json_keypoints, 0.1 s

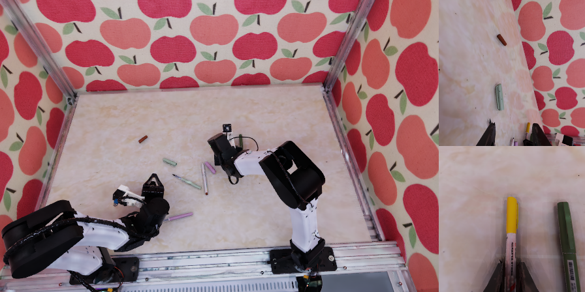R 407 -95 15, 70 -1 -72, -1 -100 1, 17. L 261 164 85, 96 7 -26, 27 -27 92, 36. Camera -137 -44 913, 53 -2 -84, -5 -100 -1
{"right": {"points": [323.5, -94.3, 100.8, 407.1, -77.1, 14.5, 406.9, -113.9, 14.7]}, "left": {"points": [145.0, 155.5, 116.5, 268.1, 156.6, 111.1, 253.1, 171.8, 59.7]}}

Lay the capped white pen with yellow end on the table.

{"right": {"points": [322.4, -95.9, 110.6, 406.2, -67.3, 24.3, 405.7, -127.2, 24.7]}, "left": {"points": [161.3, 113.3, 129.5, 281.1, 112.8, 102.7, 260.8, 133.3, 60.4]}}
